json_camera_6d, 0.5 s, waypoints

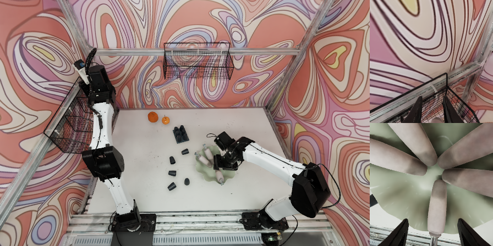R 183 230 830, -17 57 80, 99 9 14, 64. L -476 -192 753, -85 -32 42, 51 -66 55, 27. Camera 896, -1 -63 -78
{"right": {"position": [0.183, 0.230, 0.830], "rotation": [-0.013, -0.814, 0.581, 0.986, 0.086, 0.144], "gripper": 0.064}, "left": {"position": [-0.476, -0.192, 0.753], "rotation": [-0.100, -0.680, -0.726, 0.515, -0.660, 0.547], "gripper": 0.027}}

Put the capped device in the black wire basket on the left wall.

{"right": {"position": [0.183, 0.230, 0.830], "rotation": [-0.013, -0.813, 0.582, 0.986, 0.086, 0.142], "gripper": 0.064}, "left": {"position": [-0.476, -0.189, 0.773], "rotation": [-0.116, -0.695, -0.710, 0.529, -0.648, 0.548], "gripper": 0.000}}
